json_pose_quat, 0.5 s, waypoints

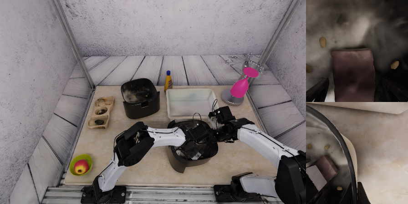R 247 -231 95, 31 14 -94, 16 -98 -9, 4. L 214 -120 30, 21 -23 -95, -75 -67 0, 84. Camera -176 53 880, 65 2 -76, 0 -100 -3
{"right": {"position": [0.247, -0.231, 0.095], "rotation": [0.059, -0.982, -0.072, -0.163], "gripper": 0.004}, "left": {"position": [0.214, -0.120, 0.030], "rotation": [0.063, 0.901, -0.404, 0.144], "gripper": 0.084}}

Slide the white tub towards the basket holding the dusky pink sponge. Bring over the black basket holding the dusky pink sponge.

{"right": {"position": [0.247, -0.232, 0.095], "rotation": [0.057, -0.983, -0.068, -0.163], "gripper": 0.000}, "left": {"position": [0.215, -0.118, 0.023], "rotation": [0.048, 0.906, -0.397, 0.141], "gripper": 0.086}}
